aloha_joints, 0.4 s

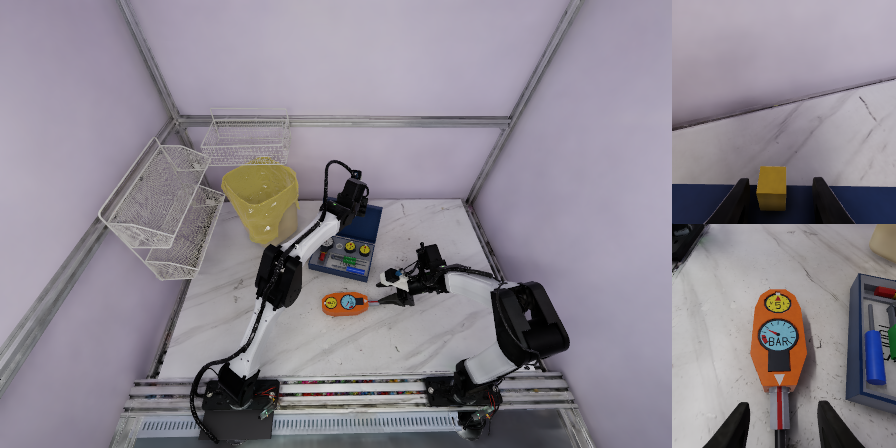R joints 12 90 43 -21 -56 -68, 258 -100 90, 2 85 -53, 100 1 6, 45. L joints -34 138 129 -26 -16 -10, 575 -28 182, 80 -22 -55, -27 -96 0, 37. Camera -128 64 901, 64 -2 -77, -2 -100 2
[-0.590, 2.412, 2.248, -0.450, -0.279, -0.180, 0.40, 0.214, 1.578, 0.749, -0.368, -0.977, -1.189, 0.48]

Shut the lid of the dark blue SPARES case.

[-0.580, 2.431, 2.270, -0.458, -0.259, -0.165, 0.39, 0.214, 1.578, 0.749, -0.368, -0.977, -1.189, 0.48]
